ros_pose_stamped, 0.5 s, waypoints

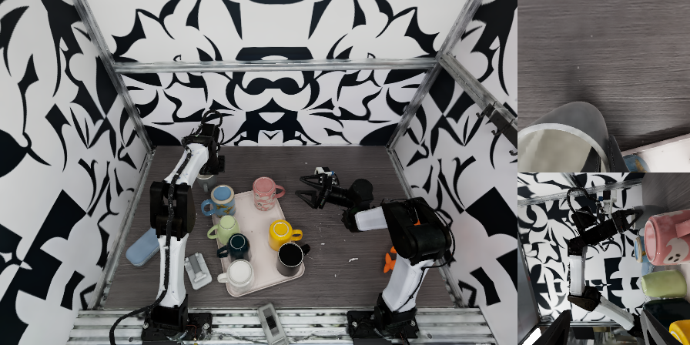R 375 -81 197, 27 96 8, -8 11 -99, 68. L 521 234 97, 32 -1 -95, -1 -100 0, 9. Camera -119 64 893, 62 -1 -78, -1 -100 0
right_pose: {position: {x: 0.3751, y: -0.0814, z: 0.1965}, orientation: {x: -0.665, y: 0.128, z: -0.060, w: 0.733}}
right_gripper: {position: 0.0678}
left_pose: {position: {x: 0.5210, y: 0.2340, z: 0.0971}, orientation: {x: 0.987, y: -0.005, z: 0.161, w: 0.003}}
left_gripper: {position: 0.0092}

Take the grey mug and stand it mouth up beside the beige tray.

right_gripper: {position: 0.0676}
left_pose: {position: {x: 0.5170, y: 0.2353, z: 0.0794}, orientation: {x: 0.989, y: -0.006, z: 0.145, w: -0.002}}
left_gripper: {position: 0.0345}
